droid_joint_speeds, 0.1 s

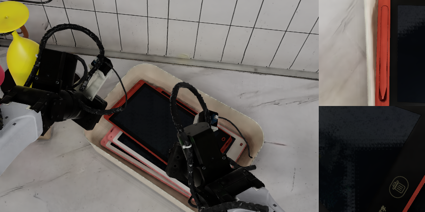R joints 35 124 88 -16 3 40, 455 5 47, 53 31 -79, 0 -93 -37, 44. L joints -6 126 100 -31 12 17, 542 209 76, 50 -28 -82, -48 -88 1, 3. Camera 160 24 766, 50 6 -86, 13 -99 1

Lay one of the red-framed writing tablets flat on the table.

[0.09, 0.02, -0.04, -0.01, 0.34, 0.32, 0.53, 0.00, 0.00, 0.00, 0.00, 0.00, 0.00, 1.00]
